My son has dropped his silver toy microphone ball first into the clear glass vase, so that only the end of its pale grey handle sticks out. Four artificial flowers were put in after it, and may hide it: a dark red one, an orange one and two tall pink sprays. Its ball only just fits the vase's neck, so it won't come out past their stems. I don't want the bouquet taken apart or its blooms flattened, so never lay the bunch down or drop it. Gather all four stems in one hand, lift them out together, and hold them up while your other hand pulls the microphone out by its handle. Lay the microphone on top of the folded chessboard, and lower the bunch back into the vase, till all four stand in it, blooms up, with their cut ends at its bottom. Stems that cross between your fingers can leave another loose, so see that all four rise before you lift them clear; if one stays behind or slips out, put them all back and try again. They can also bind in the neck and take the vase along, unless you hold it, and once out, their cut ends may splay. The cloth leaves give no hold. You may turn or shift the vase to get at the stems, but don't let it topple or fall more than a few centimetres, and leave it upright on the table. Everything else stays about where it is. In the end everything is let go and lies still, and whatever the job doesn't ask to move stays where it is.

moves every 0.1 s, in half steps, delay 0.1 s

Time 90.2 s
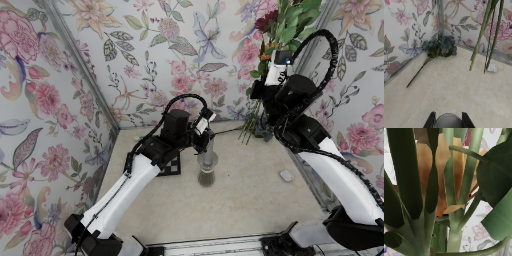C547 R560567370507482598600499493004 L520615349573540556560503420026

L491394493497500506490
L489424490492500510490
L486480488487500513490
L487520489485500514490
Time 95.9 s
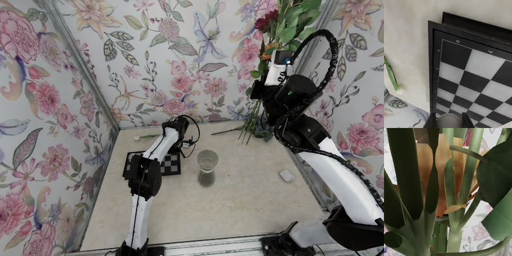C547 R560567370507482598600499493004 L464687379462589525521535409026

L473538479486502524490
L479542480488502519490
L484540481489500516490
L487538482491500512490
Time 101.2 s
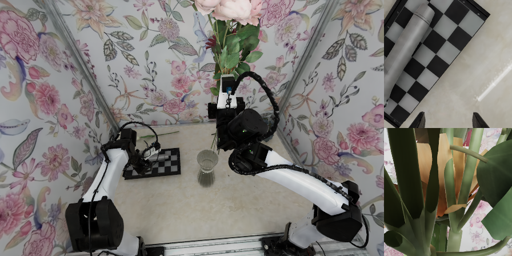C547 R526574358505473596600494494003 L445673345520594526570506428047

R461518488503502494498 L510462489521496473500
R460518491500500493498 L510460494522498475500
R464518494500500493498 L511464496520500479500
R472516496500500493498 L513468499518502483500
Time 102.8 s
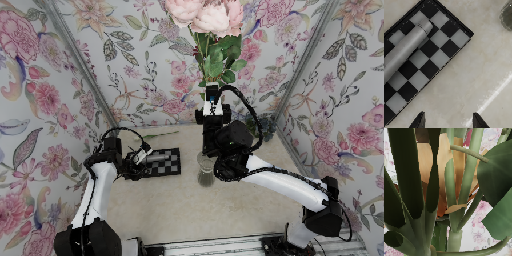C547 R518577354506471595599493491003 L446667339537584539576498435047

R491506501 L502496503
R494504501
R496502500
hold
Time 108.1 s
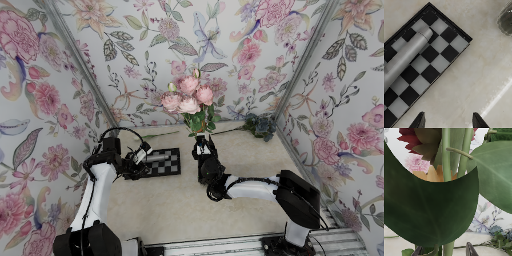C547 R514639363503487599598483495044 L446666339538582542575499434047

R502496499499500498506
R500496500
hold
R502496499
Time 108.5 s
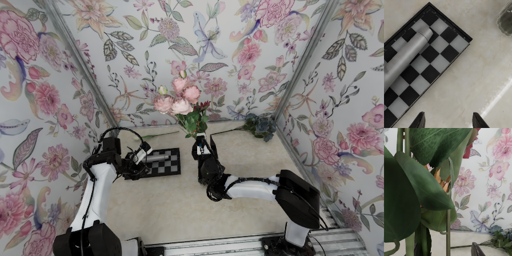C547 R513640363503487599598482495052 L446666339538582542575499434047

R501496474
R500494449
R502494425503498501500
R501480404505496504500
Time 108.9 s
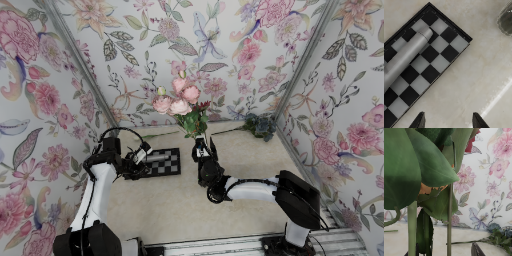C547 R513643360503489599598479495052 L446666339538582542575499434047

R507470410505496509500
R520468412506490510500
R528470414504482511500
R529474423503480510500
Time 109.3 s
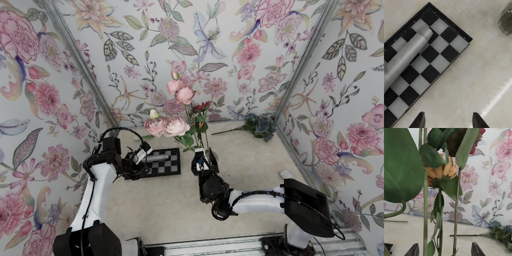C547 R513643345496488599598478501052 L446666339538582542575499434047

R524472430503476510500
R518476440503476510500
R512486446501474506500
R505488453502474503500
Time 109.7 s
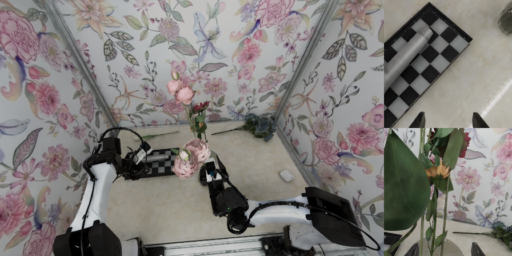C547 R518641334487487598598481510052 L446666339538582542575499434047

R496492465502480503500
R494494471501482502500
R494496474501484502500
R497494472501482502500
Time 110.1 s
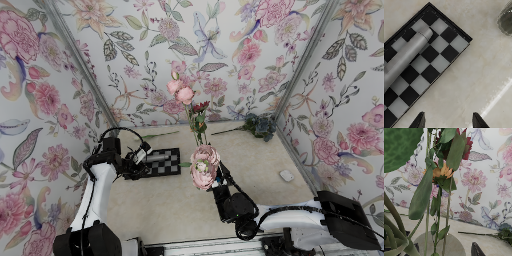C547 R519640330480487597597482518052 L446666339538582542575499434047

R498490473501484502500
R498492473501484502500
R498492473501484502500
R497494476501486502500
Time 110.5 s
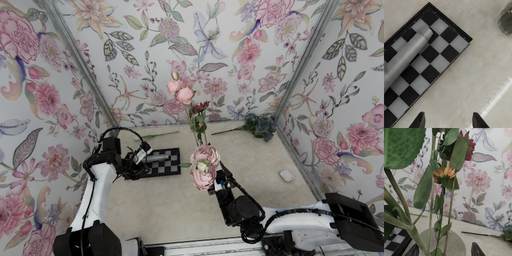C547 R520640327475487596596482523052 L446666339538582542575499434047

R494494482501488502500
R492496486501492502500
R491496489503492501500
R494496490503492501500
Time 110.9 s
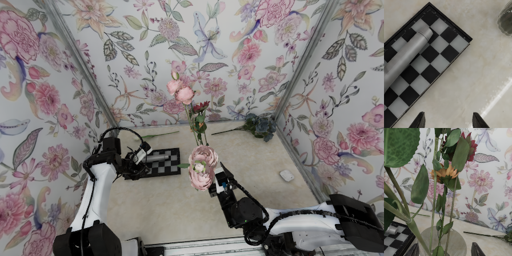C547 R521640325472487595595482525052 L446666339538582542575499434047

R495496491503494501500
R495494491501494502500
R495490491
R497490495
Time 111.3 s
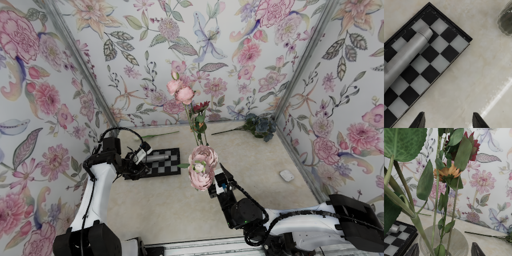C547 R520640325470487595595482527052 L446666339538582542575499434047

R499494498
hold
hold
hold
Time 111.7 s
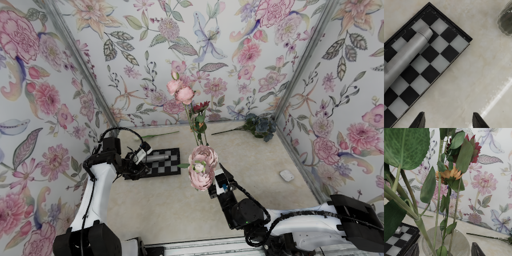C547 R520639324469487594594482528052 L446666339538582542575499434047

R508500490500492500500
R516500479500486500500
R524504470500478500500
R520508467499476498500
R513516471500478496500
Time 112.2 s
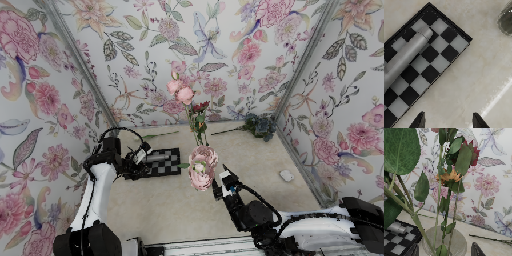C547 R524638321463485592592484535052 L446666339538582542575499434047

R505518476499480494500
R498522485498486492500
R498520485498488492500
R501518486499488494500
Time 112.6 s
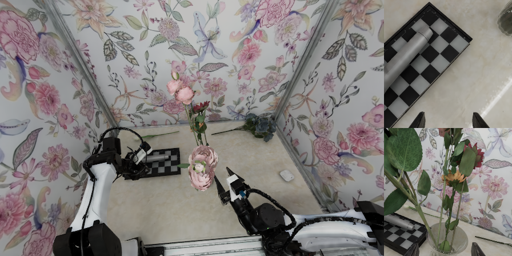C547 R526638318455485588589485543052 L446666339538582542575499434047

R504518484499488494500
R505516485500488496500
R502516487500490496500
R498516492499492494500
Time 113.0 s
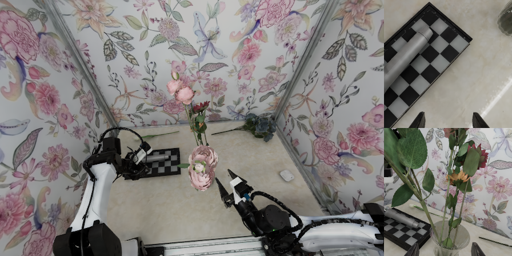C547 R528638315450485585586484548052 L446666339538582542575499434047

R495516496497496495500
R496514498
R496514498
R497512499
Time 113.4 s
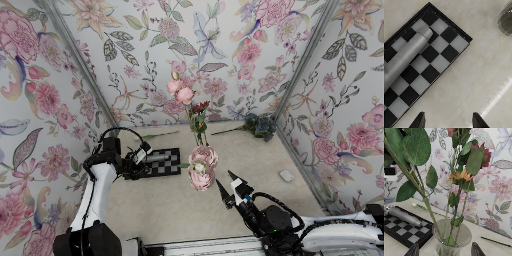C547 R528639315448485584585484550052 L446666339538582542575499434047

R498510501
R498508501
R498506501
R500504500
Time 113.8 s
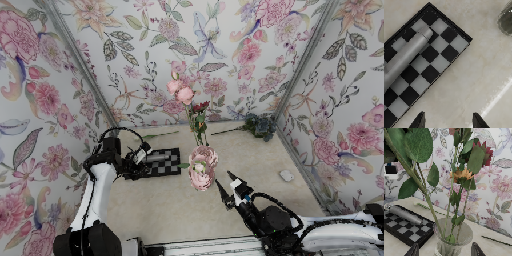C547 R527640314447486584585483550052 L446666339538582542575499434047

hold
hold
hold
hold
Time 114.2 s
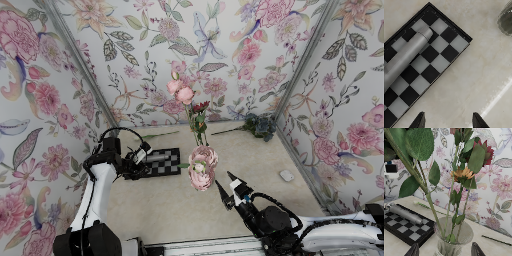C547 R527640314447487584585483550052 L446666339538582542575499434047

hold
hold
hold
hold
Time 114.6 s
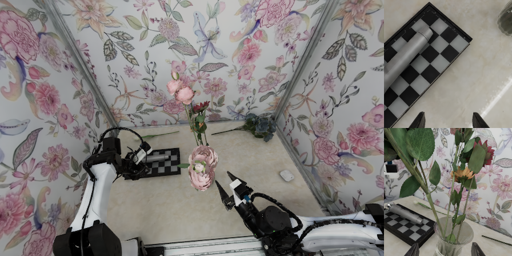C547 R527640314447487584585483551052 L446666339538582542575499434047

hold
hold
hold
hold
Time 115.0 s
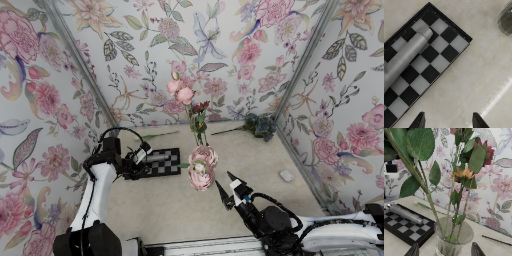C547 R527640314447487584585483551052 L446666339538582542575499434047

hold
hold
hold
hold
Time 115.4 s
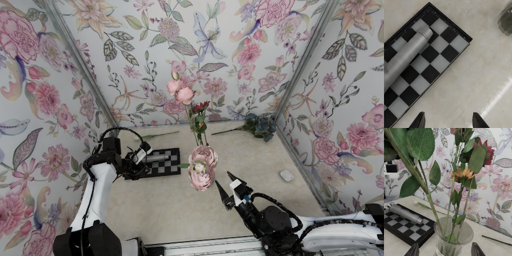C547 R527640314447487584585483551052 L446666339538582542575499434047

done
